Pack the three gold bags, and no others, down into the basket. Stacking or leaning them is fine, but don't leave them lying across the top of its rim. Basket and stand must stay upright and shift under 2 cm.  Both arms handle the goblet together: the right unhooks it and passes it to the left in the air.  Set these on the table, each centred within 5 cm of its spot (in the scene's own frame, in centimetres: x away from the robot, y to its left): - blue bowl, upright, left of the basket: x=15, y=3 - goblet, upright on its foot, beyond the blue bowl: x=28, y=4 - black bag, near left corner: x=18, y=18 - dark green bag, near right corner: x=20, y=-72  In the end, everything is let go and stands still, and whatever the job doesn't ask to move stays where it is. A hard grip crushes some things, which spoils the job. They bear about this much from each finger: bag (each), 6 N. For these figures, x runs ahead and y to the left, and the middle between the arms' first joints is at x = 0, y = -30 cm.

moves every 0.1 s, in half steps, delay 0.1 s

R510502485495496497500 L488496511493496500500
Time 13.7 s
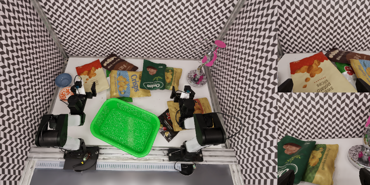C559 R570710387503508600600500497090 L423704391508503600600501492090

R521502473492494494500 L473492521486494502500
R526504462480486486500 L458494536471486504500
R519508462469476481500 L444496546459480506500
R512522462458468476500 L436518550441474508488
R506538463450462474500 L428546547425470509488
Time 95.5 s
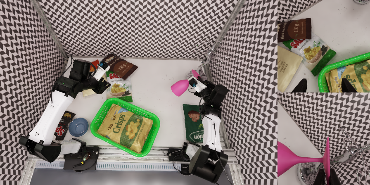C559 R586679383486520597557422524005 L461671368546572552575499434049

R424538503478508577496
R424536503479508576496
R427530507481508577496
R424530511481508577496
R425528513481510577496
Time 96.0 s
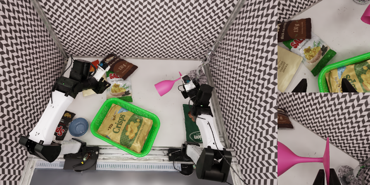C559 R566687385473527593585462536005 L461671368546572552575499434049

R425524513483510576496
R424518515486510576496
R425516516488510577496 L520488502498508499500
R425510516488508577496 L538474505498516496500
R427506517489508578496 L576456509496530495500
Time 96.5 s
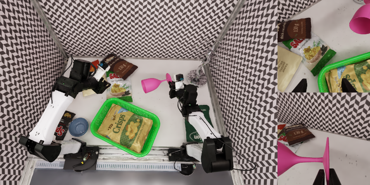C559 R548696387462528588592506538005 L462671369547572551574499433049

R424502518489508578496 L602444511497540493500
R423500517491508579496 L622452510496546492500
R423498517491508579496 L628466509493550493500
R427494517491510579496 L611498509492546494500
R430490517494510579496 L595520508492540494500
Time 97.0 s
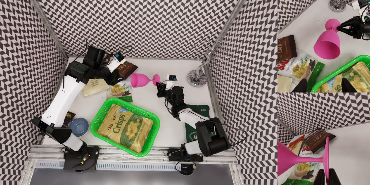C559 R530704390452522585581548533005 L483662373561570536555495417049

R456478513500510559496 L554526499492526497500
R483464510506508541496 L531508495497516498500
R503452507512508525496 L513490495502510497500
R507456505512508518496 L508484496503506495500
R505464503511506512496 L508490496502506497500
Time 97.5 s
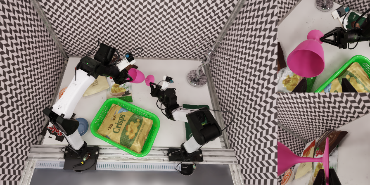C559 R522706391450515585567569527005 L491666374565571525544491411049

R506470502509506509496 L507492497
R503476500508504506496 L506492499
R501484498505502503496 L504496501
R500488497
R498494496 L502506501
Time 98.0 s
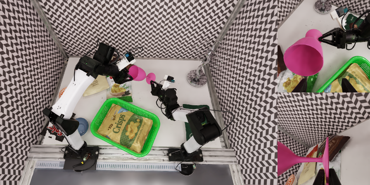C559 R523702392452510587565571528005 L492664373567570525542492410049

R498498496 L502506501
R500502497 L502504501
R500506497
R501506498
R501506498
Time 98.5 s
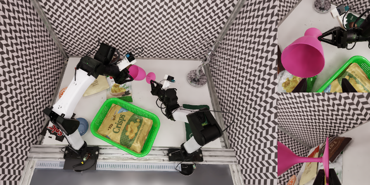C559 R522701392452509587565571529005 L493665373567570524542491409049

R501506498
R501506498
R500506500
R500506500
R500504500
R500504500
L514512505
L526524511499498502500
L542538517
L548552526500494503500
L540552530502492504500
L530542531503492502500
L523530530504492501500
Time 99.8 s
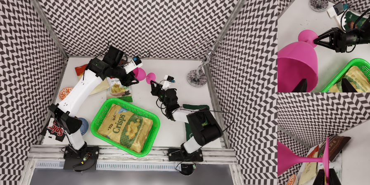C559 R522702392452510587565571528005 L500671373567571521540490409049

L518524527506492499500
L512520521503494500500
L507518517503494500500
L504512515502494501500
L501512513502494501500
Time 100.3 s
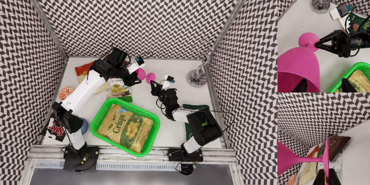C559 R522702392452510587565571528005 L503674376567571523541491409049

L500512510502494501473
L500512510502494501473
L499510509502496501468
L498500506502498501482
L500496503501500498493
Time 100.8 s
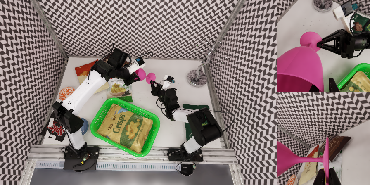C559 R522702392452510587565571528005 L503676377565571525543492410009

L502496497
L502496497
L502496497
L502496497501502498505
L502496497
L501496498
L504496498
L501496498
L501496498
L501498498
L501496498
L501496498
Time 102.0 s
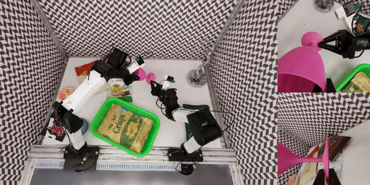C559 R522702392452510587565571528005 L503676378565571526544492410005

hold
hold
R500500500500500500530
R500498500500500500530
R500498500500500500521
hold
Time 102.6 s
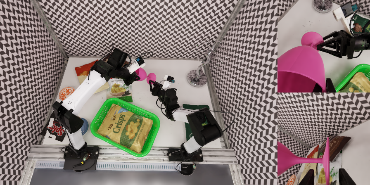C559 R523702392452510587565571528033 L504675377566571525543491410005

R511498481
R523498460
R547496436
R564496425
R584498432 L473496496498492506500
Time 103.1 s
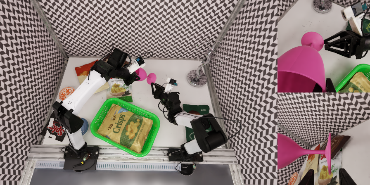C559 R527700385452508587564571529033 L504675377566571524542491410005

R593506440 L450492492498486510500
R586516453492494497500 L412488483494478515500
R575524459489492495500 L380484472491470520500
R537530472488488496500 L355484470487462525500
R507532480488486496500 L349492468483460527500
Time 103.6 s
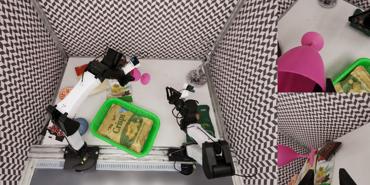C559 R546695376457503590565571529033 L496674375562574528548493412005

R488534486488488496500 L349506465479458530500
R489532492490490498500 L348518462474458531500
R493528493490494498500 L348526460472458529500
R498524496491496499500 L348528455471458528500
R498520496494498498500 L350534449469458527500
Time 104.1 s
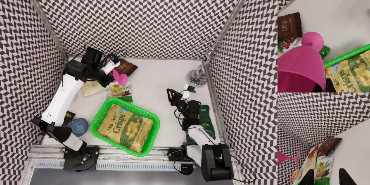C559 R547697373452506587564571530033 L467670371542583536569496428005

R498514499 L354536444470460525500
R502508501 L359546440468462524500
L364550437468462524500
L369556436468464521500
L374560436466466520500
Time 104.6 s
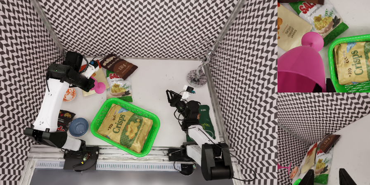C559 R547699373451509587564571529033 L441676364522592531586496449005

L383566440467468519500
L392572444469470517500
L428578452471476514500
L455580464474480513500
L483584486475488514500
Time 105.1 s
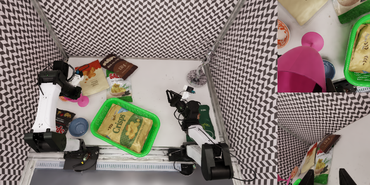C559 R547699373451509587564571529033 L421690355509598517595497468005

L493588503472490515500
L498578513475492514500
L499570516475492512500
L494550508480492511500
L493536500483492510500
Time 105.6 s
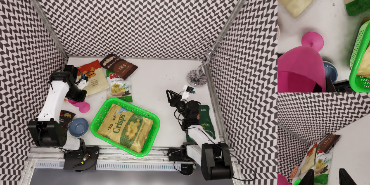C559 R547699373451509587564571529033 L422704357504600506595498470005

L493530493484492509500
L492532487484494509500
L491534484485494507500
L491536481485494507500
L491528484487494505500
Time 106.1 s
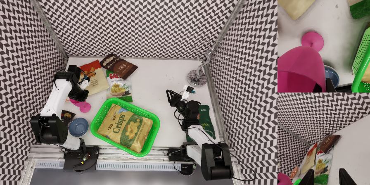C559 R547699373451509587564571529033 L422709360502600505596499471005

L491518484487494505500
L491512484487496505500
L493512483487496505500
L491512481487496505500
L491512481487496505500
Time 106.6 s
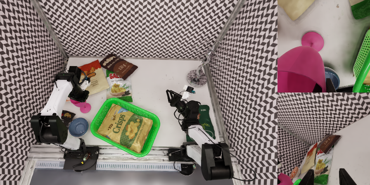C559 R547699373451509587564571529033 L422710360502600504596500471005

L494510481487496505500
L495506482488496504500
L495504482490496503500
L497504483492498501500
L498504486492498501500
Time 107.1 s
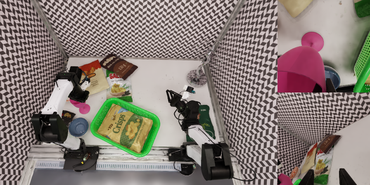C559 R547699373451509587564571529033 L421711359500600502596501473005

L498502489
L498502489
L498502489
L500502490
L500502493
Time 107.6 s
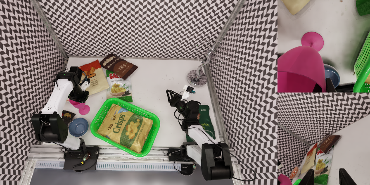C559 R547699373451509587564571529033 L421711358499600500596501473005

L501502496
L501502496
L501502496
L501502496
L501502496
L501502496
L501502496
L501502496
L500502497
L500502497
L501502498500500500514
L500502500500500500507
L500498510506500499533
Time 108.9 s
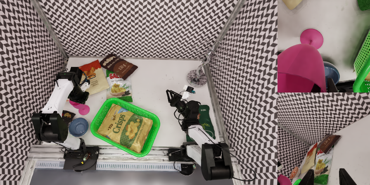C559 R547699373451509587564571529033 L421712356499600495596500473012

L502486528516500499527
L503484531518500498516
L503484531518500498500
L502478533518500498500
L503470534518500498500
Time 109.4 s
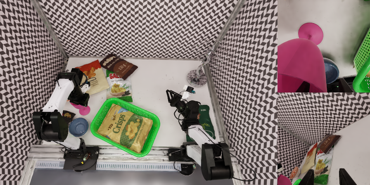C559 R547699373451509587564571529033 L421713354499600491596499473041

L502462536520500499500
L502458538520500499500
L502454538521500498500
L504452537521500498500
L503438531536500494500
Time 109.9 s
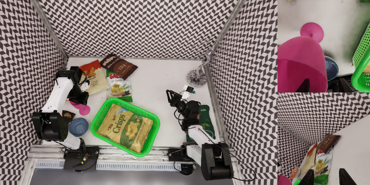C559 R547699373451509587564571529034 L421709355498600492596499473041

L504426525551500489500
L504416515565502484500
L506410509574502481500
L507414507577504481500
L510420510577506481500
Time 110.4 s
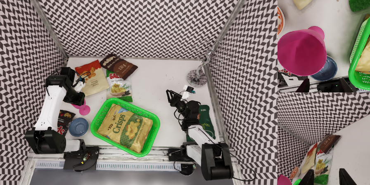C559 R547699373451509587564571529034 L420698351502599512597501475041

L512438525562506485500
L510452538547508489500
L509464550535508492500
L506472551528506495500
L505470545529506496500
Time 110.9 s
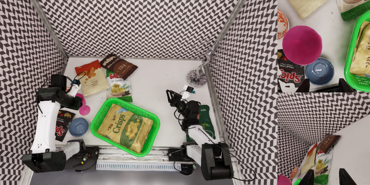C559 R547699373451509587564571529034 L421693347508595529597499475041

L503468544528504498500
L504470539527504497500
L502474533523502499500
L499478526519502501500
L499484519513500502500
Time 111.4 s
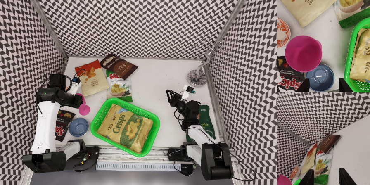C559 R547699373451509587564571529034 L422691351511592537596499473041

L499490512507500500500
L498496506
hold
hold
hold
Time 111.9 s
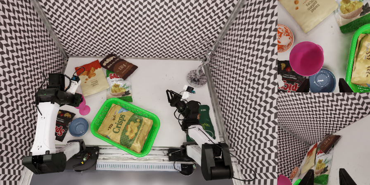C559 R547699373451509587564571529034 L421690353511591541596500473041

hold
hold
hold
hold
hold
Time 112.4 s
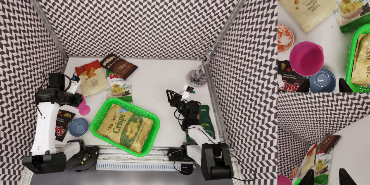C559 R547699373451509587564571529034 L421690353511591541596501473041

hold
hold
hold
hold
hold
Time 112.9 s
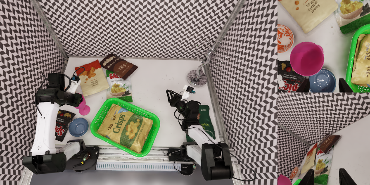C559 R547699373451509587564571529034 L421690353511590541596501473041

done
